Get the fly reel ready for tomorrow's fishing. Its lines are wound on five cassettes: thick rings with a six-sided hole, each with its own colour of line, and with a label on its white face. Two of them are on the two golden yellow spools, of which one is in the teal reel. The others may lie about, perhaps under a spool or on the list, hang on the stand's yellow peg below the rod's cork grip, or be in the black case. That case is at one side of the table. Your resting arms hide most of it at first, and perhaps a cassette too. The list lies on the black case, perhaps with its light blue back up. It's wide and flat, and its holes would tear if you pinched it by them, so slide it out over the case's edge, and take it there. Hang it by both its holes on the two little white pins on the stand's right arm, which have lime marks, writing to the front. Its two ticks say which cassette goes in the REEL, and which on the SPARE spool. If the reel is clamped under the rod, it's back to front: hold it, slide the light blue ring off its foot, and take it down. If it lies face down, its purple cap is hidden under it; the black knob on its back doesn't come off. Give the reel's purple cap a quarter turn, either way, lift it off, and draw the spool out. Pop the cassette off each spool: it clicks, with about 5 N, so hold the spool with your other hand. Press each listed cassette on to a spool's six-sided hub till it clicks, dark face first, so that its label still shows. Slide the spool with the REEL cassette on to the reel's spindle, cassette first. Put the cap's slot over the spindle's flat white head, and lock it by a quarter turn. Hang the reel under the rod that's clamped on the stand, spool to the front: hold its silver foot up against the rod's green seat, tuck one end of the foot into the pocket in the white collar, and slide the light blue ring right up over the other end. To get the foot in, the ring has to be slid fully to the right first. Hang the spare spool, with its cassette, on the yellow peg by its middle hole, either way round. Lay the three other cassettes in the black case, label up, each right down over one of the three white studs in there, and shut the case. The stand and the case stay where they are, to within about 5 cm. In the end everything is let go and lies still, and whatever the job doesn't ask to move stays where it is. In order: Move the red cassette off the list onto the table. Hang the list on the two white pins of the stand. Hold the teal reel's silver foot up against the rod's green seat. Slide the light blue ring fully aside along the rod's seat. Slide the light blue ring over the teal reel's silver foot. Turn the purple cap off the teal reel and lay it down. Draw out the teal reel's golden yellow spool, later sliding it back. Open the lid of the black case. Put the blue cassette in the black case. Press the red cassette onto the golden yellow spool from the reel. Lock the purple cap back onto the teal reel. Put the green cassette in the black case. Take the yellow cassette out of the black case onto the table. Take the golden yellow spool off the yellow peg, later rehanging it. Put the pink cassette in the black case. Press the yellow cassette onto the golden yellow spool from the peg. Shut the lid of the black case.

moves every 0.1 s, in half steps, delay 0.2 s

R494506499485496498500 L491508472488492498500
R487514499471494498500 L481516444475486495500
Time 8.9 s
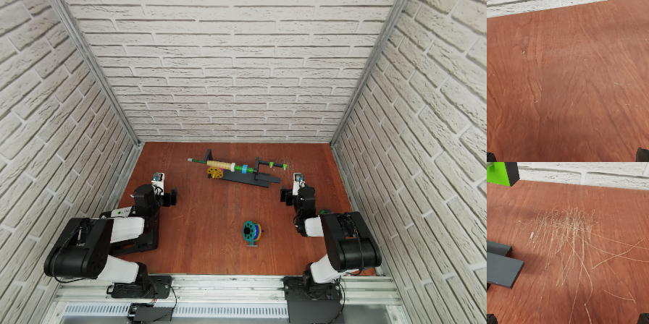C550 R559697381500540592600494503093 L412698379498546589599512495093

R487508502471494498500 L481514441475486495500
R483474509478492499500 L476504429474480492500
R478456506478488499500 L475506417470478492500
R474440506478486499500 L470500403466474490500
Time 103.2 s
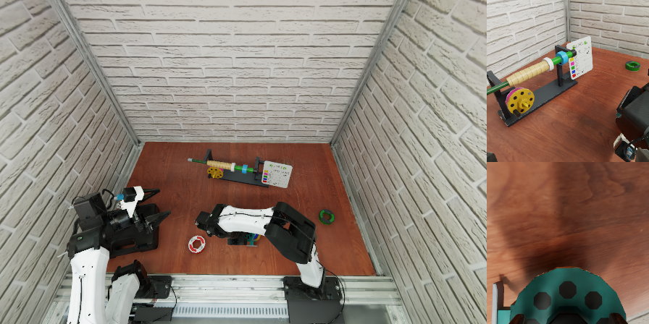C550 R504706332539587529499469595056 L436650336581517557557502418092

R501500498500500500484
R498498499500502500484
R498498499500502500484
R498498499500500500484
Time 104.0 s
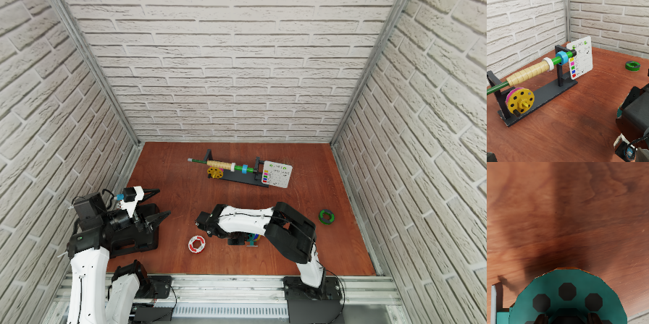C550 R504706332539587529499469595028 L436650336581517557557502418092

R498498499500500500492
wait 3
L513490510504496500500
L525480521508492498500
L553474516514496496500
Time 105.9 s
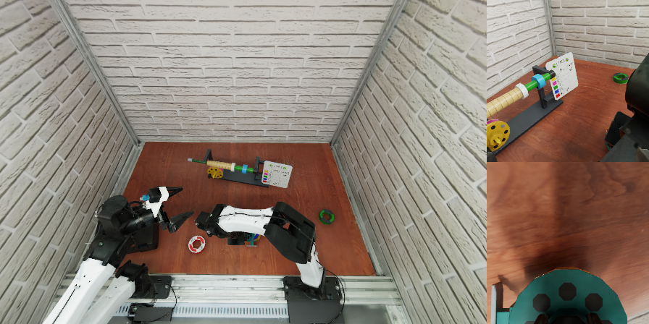C550 R504706332539587529499469595028 L456648336585511551551507414092

L511486504508498498500
L504486505508498498500
L499486506508496498500
L499488506506498497500
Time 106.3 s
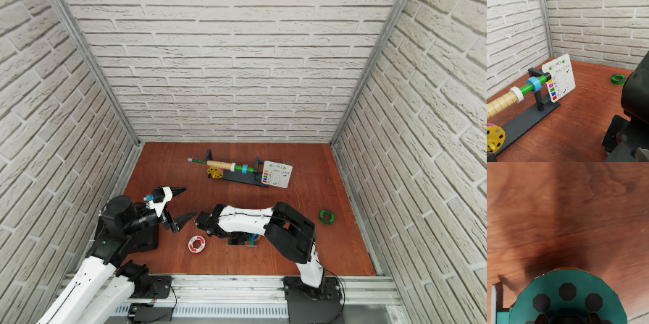C550 R504706332539587529499469595028 L458648336586511550549507413092

L500488504505498498500
L500488504505498498500
L500488504505498498500
L499490502
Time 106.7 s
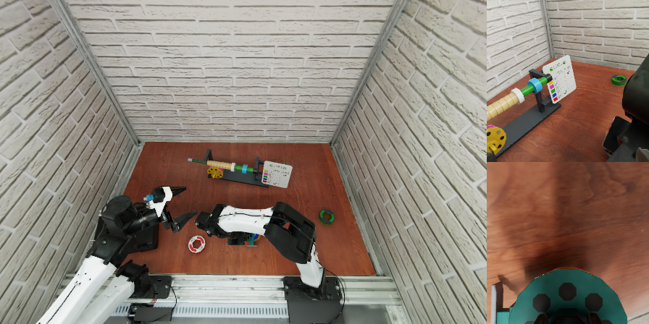C550 R504706332539587529499469595028 L458648336586510550550508414092

L500492500
L500496500
hold
hold
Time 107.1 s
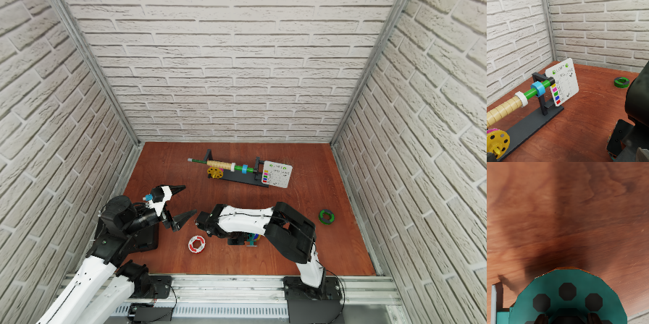C550 R504706332539587529499469595028 L458647337585509551550509414092

hold
R504492500
R506486501
R520472502
R531456506
R550442512
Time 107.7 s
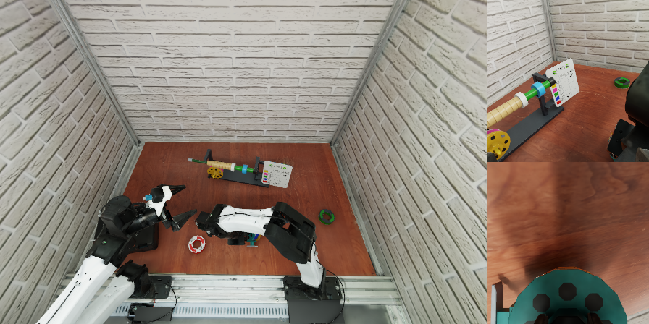C550 R505706332540587528499469595028 L458647337585509551550510414092

R566432517503500504490
R561444518502508513490
R547460518504516521490
R514484515506524531490
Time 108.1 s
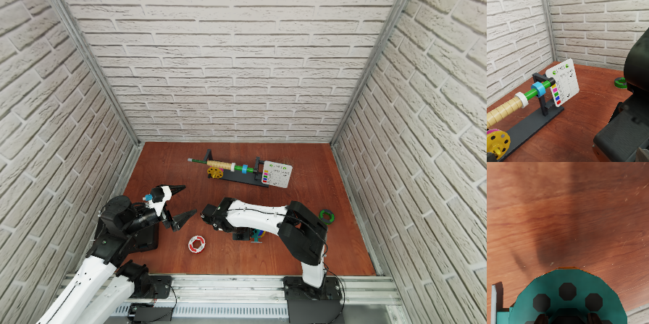C550 R512698335537588528505468595028 L458647337585509551550510414092

R489500512506526538490
R465510513508530543490
R453512515507532548490
R446508518508534551490
